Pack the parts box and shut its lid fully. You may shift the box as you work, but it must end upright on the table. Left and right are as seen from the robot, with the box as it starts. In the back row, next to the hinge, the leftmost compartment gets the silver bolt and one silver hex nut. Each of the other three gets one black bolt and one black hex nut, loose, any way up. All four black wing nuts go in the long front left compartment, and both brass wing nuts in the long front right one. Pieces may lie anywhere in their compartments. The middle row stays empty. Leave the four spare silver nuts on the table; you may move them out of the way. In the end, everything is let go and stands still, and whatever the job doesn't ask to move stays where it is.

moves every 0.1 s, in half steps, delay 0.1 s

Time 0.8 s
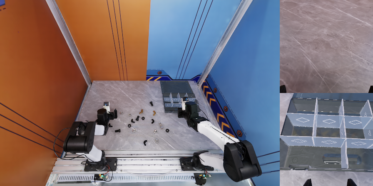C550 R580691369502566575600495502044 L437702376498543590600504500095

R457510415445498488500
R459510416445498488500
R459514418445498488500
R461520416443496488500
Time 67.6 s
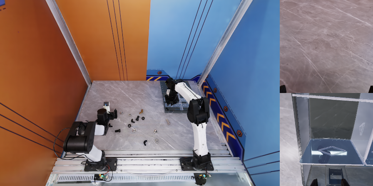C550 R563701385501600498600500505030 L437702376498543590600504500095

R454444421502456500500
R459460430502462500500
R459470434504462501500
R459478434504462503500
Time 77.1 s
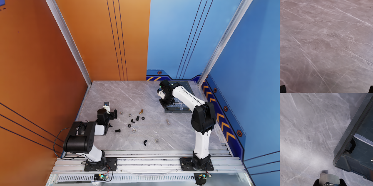C550 R551694380497599514590497542024 L437702376498543590600504500095

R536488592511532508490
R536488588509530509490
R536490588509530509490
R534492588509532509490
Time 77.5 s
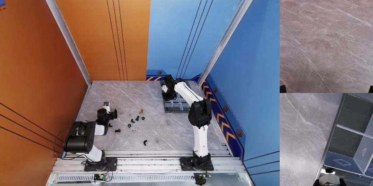C550 R557694394497598519596498527024 L437702376498543590600504500095

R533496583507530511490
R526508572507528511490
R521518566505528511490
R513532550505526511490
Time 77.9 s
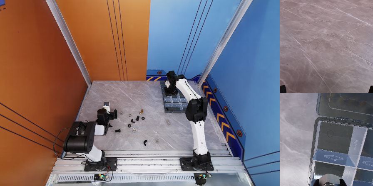C550 R562696407496597523599501513024 L437702376498543590600504500095

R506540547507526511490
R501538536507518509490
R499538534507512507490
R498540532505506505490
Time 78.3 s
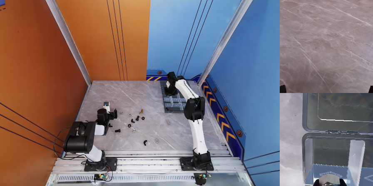C550 R563702412496597524600504503024 L437702376498543590600504500095

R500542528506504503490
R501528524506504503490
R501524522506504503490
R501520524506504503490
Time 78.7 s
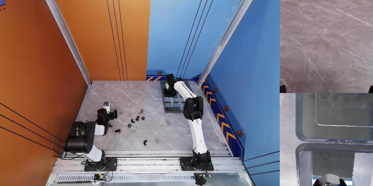C550 R563708414495597523600504502024 L437702376498543590600504500095

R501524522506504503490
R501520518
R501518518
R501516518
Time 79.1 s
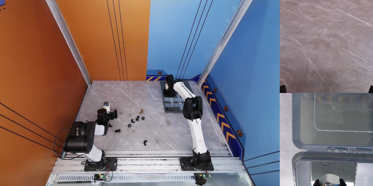C550 R563711415495597524600505501024 L437702376498543590600504500095

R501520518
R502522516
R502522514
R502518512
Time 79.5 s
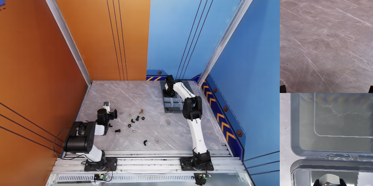C550 R562713416495597525600505501024 L437702376498543590600504500095

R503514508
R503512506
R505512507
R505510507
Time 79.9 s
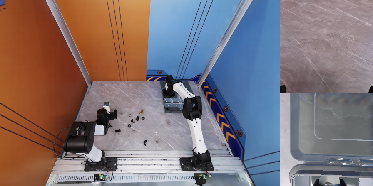C550 R562713417495596526600505501024 L437702376498543590600504500095

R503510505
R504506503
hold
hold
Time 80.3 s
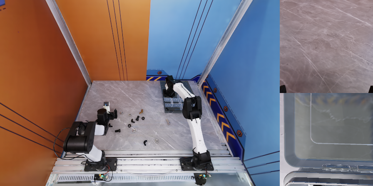C550 R563715417495596527600506500024 L437702376498543590600504500095

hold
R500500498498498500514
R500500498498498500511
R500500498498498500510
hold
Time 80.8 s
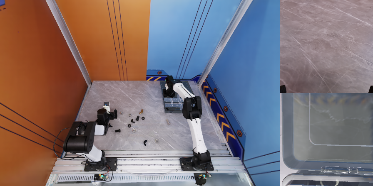C550 R563715418495596526600506500035 L437702376498543590600504500095

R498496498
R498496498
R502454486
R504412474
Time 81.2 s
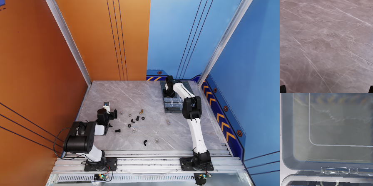C550 R563715418495596526600506500035 L437702376498543590600504500095

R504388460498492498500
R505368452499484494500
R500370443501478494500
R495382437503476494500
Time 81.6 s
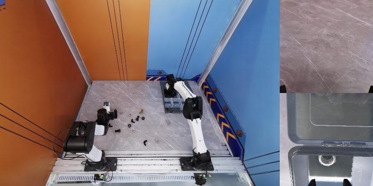C550 R564708412496598519600504503035 L437702376498543590600504500095

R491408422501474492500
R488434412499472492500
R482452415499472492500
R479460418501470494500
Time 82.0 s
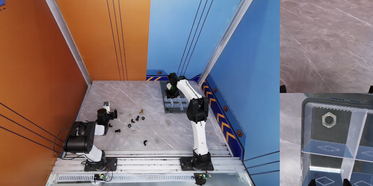C550 R564698399497599513599501513035 L437702376498543590600504500095

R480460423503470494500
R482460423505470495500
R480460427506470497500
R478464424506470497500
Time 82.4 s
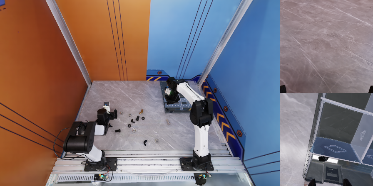C550 R562698384498600505596500527035 L437702376498543590600504500095

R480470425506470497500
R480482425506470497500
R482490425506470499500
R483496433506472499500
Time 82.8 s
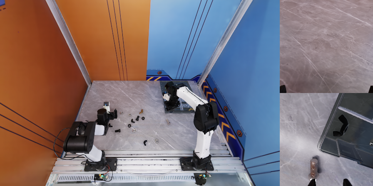C550 R560698370500600500592500540035 L437702376498543590600504500095

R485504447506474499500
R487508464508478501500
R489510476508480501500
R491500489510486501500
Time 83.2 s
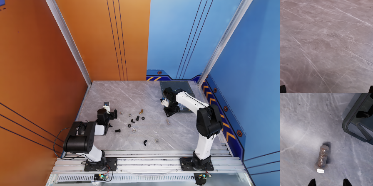C550 R559702360501600496587501550035 L437702376498543590600504500095

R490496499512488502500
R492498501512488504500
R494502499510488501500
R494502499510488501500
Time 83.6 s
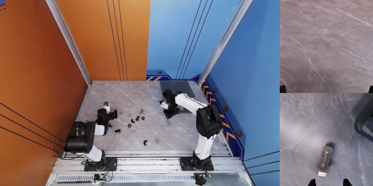C550 R558705358502600495584501554035 L437702376498543590600504500095

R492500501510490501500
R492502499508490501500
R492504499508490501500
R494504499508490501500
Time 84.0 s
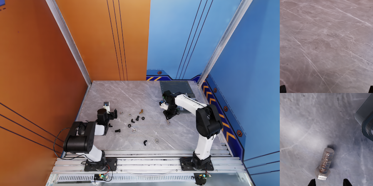C550 R558707358502600496583501556035 L437702376498543590600504500095

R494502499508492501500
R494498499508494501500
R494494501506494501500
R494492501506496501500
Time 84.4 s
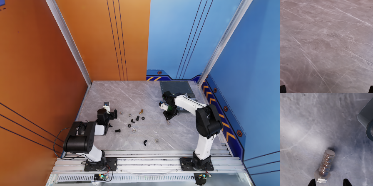C550 R558708358501600496582501557035 L437702376498543590600504500095

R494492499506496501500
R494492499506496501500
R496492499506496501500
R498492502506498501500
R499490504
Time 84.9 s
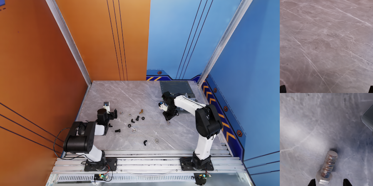C550 R557709357501600496581501559035 L437702376498543590600504500095

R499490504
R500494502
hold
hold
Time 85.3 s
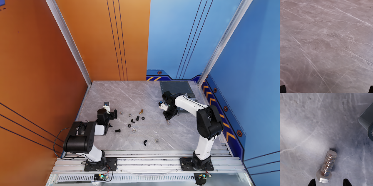C550 R557707358500600499581501559035 L437702376498543590600504500095

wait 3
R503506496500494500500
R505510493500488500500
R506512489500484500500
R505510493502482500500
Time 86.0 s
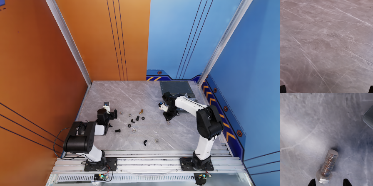C550 R558709356501600498579501561035 L437702376498543590600504500095

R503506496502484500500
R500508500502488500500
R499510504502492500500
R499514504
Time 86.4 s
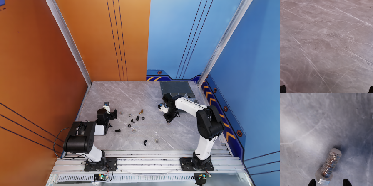C550 R558710355501600498575501567035 L437702376498543590600504500095

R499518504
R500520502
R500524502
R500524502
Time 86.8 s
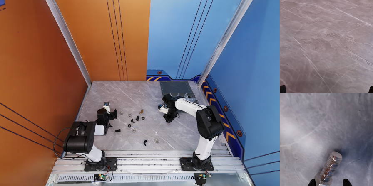C550 R558712355501600499574500568035 L437702376498543590600504500095

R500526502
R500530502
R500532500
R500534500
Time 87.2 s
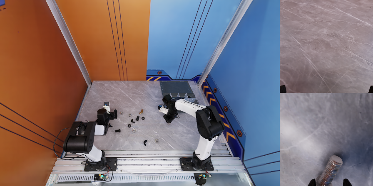C550 R558714356500600500574500568035 L437702376498543590600504500095

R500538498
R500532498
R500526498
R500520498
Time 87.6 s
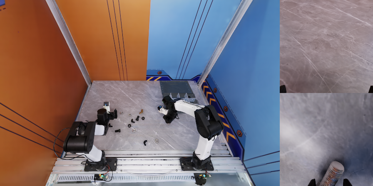C550 R558716356500600501574500568035 L437702376498543590600504500095

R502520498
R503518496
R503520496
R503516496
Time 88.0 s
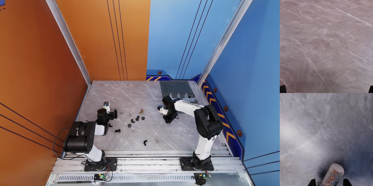C550 R558717356500600500574500568035 L437702376498543590600504500095

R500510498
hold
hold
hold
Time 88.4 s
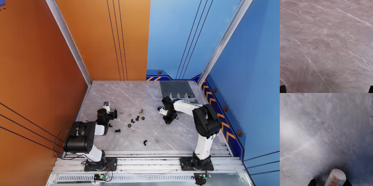C550 R558719355501600499574500568035 L437702376498543590600504500095

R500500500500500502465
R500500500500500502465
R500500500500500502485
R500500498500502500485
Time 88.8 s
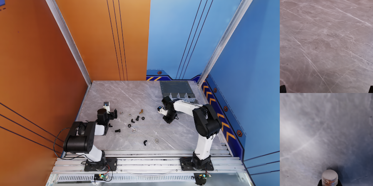C550 R558719356501600499573500568015 L437702376498543590600504500095

R500498500500502500485
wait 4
R501452504504490501490
R501404508508480501490
R502368529514468502490
R503346553520460505490
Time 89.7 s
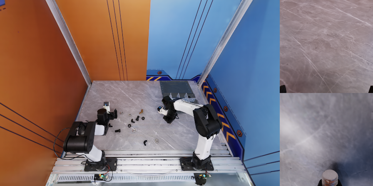C550 R558715355502600498570500571015 L437702376498543590600504500095

R510366572520456503490
R521398580514456498490
R527440581511458495490
R523472580507460493490
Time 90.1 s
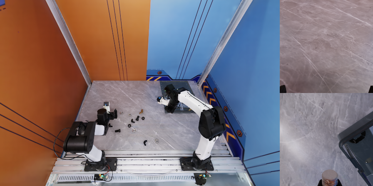C550 R557694369497599511556493583015 L437702376498543590600504500095

R521492580505462493490
R514492558505470495490
R513486566509472495490
R514484573511470495490
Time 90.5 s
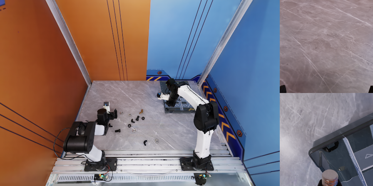C550 R560694381498599512542490590015 L437702376498543590600504500095

R514484591515468496490
R516490571510474497490
R516492571511474495490
R514492575511472495490
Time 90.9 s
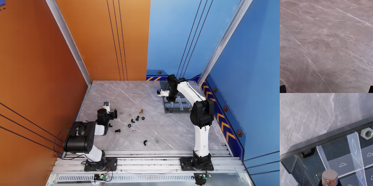C550 R561694393497599517531485594015 L437702376498543590600504500095

R512492590513468496490
R513494568511474495490
R514508560509474495490
R512516560509472495490
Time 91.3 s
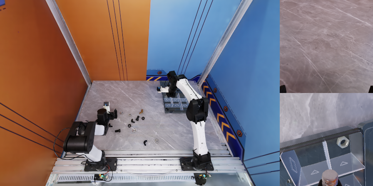C550 R563694405497598522518479596015 L437702376498543590600504500095

R505532563513470496490
R504546557513472496490
R503546539508480497490
R499540534508486499490
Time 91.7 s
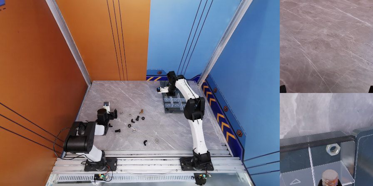C550 R564701412497597524506477597015 L437702376498543590600504500095

R498538530508492501490
R500538526506494503490
R501526522506496503490
R501526522506498503490
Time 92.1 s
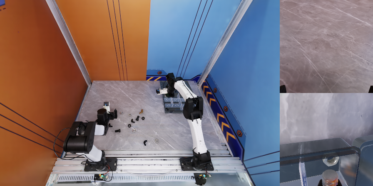C550 R563706415496597525502475597015 L437702376498543590600504500095

R501524518
R501526518
R502520516
R502520514
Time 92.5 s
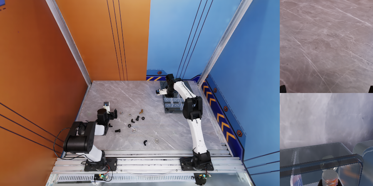C550 R563710416496597526502474597015 L437702376498543590600504500095

R502520514
R502520514
R502522514
R502520512
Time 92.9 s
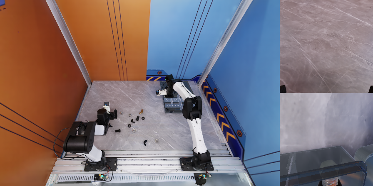C550 R563712417496596526502474597015 L437702376498543590600504500095

R503514510
R503510510
R503506510
R503506510
